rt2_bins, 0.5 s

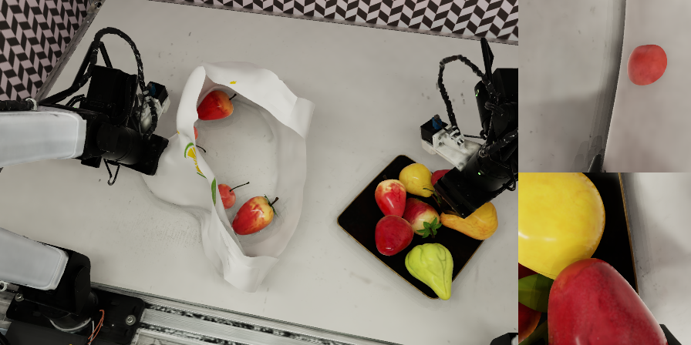R 283 -260 58, 14 -1 -99, 70 -70 11, 65. L 289 274 24, 48 -11 -87, -22 -98 0, 2. Camera -129 -12 690, 53 11 -84, 20 -98 -1

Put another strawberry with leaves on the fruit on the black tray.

0 128 128 138 128 127 128 77 128 128 128 128 128 128 255
